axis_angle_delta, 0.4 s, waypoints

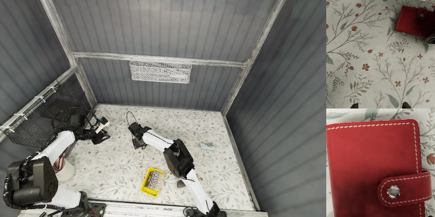R 387 68 23, 36 9 -93, 40 -91 7, 78. L 362 284 140, 49 -49 -72, -70 -71 1, 40. Camera -78 -69 843, 70 1 -71, 5 -100 3

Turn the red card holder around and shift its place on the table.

right position: 0.1 -1.5 2.7; rotation: 0.20 -0.02 0.98 23.4; gripper: 7.3
left position: -0.3 -2.6 -0.2; rotation: -0.46 0.50 0.74 16.8; gripper: 3.1
